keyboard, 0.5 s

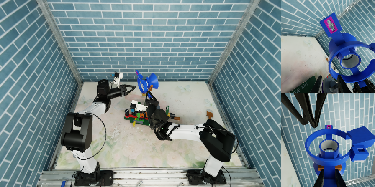R 47 611 503, -15 -15 98, 11 -99 -13, 18. L -41 633 570, 91 5 41, 29 -78 -56, 27. Camera 903, 1 77 64, 100 -1 0

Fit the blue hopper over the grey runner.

R> f1 x18 L> d27 f1 w13 x1
